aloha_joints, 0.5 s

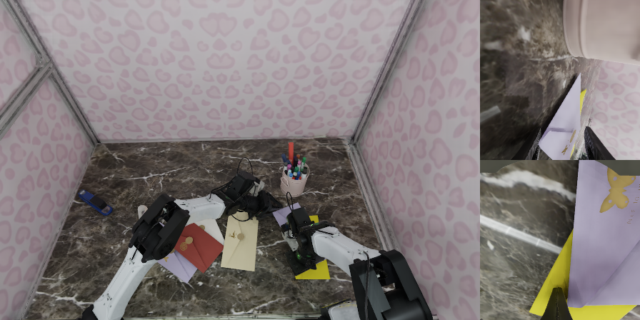R joints 16 80 34 -42 0 -7, 188 -251 15, 3 1 -100, 40 -92 1, 0. L joints -43 144 101 4 35 -66, 383 -191 29, 7 -85 -52, 7 -51 85, 45. Camera -106 -57 917, 63 -1 -78, -2 -100 0
[-0.756, 2.511, 1.763, 0.068, 0.605, -1.150, 0.49, 0.281, 1.394, 0.592, -0.729, -0.003, -0.125, 0.00]

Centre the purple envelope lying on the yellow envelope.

[-0.758, 2.490, 1.763, 0.068, 0.605, -1.150, 0.49, 0.272, 1.412, 0.539, -0.671, -0.005, -0.138, 0.00]
